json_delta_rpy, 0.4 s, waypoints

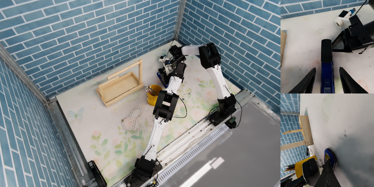R 488 -210 19, 12 84 -54, -5 -53 -84, 0. L 421 -182 57, 73 -17 -66, -24 -97 -1, 54. Camera -116 403 934, 48 -33 -81, -57 -82 0

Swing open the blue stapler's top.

{"right": {"position": {"x": -5.8, "y": 1.2, "z": -13.6}, "rotation": {"roll": -2.0, "pitch": 1.9, "yaw": 0.5}}, "left": {"position": {"x": 14.5, "y": -3.0, "z": -6.6}, "rotation": {"roll": -0.3, "pitch": -2.2, "yaw": 0.7}, "grip": 0.46}}
